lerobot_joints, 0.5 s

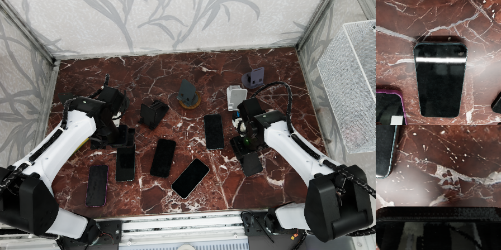R joints 15 87 55 -55 -1 -3, 248 -237 67, 3 3 -100, 30 -95 -2, 71. L joints -19 97 75 -69 0 -20, 275 207 109, -5 1 -100, 1 -100 -2, 90. Camera 13 -34 864, 39 0 -92, -5 -100 -2
{"right_j1.pos": 15.1, "right_j2.pos": 87.3, "right_j3.pos": 54.7, "right_j4.pos": -55.2, "right_j5.pos": -1.3, "right_j6.pos": -2.6, "right_grip.pos": 78, "left_j1.pos": -19.3, "left_j2.pos": 96.8, "left_j3.pos": 74.6, "left_j4.pos": -69.1, "left_j5.pos": 0.1, "left_j6.pos": -19.8, "left_grip.pos": 99}

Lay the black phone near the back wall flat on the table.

{"right_j1.pos": 21.1, "right_j2.pos": 92.7, "right_j3.pos": 46.6, "right_j4.pos": -55.8, "right_j5.pos": -1.2, "right_j6.pos": 5.7, "right_grip.pos": 33, "left_j1.pos": -19.3, "left_j2.pos": 96.8, "left_j3.pos": 74.6, "left_j4.pos": -69.1, "left_j5.pos": 0.1, "left_j6.pos": -19.8, "left_grip.pos": 100}
